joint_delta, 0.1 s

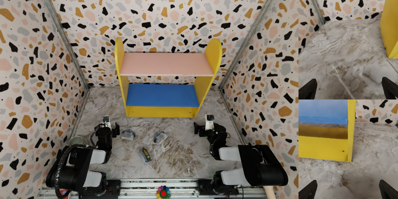R joints 0 82 11 49 -4 -2, 343 -290 90, 92 8 -37, 9 -100 0, 95. L joints -8 81 9 50 -19 0, 332 315 91, 91 20 -35, 17 -98 -11, 95. Camera -116 65 880, 64 -1 -77, -1 -100 1

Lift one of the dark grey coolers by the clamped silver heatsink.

R513412553295470570500 L481425534326498482500
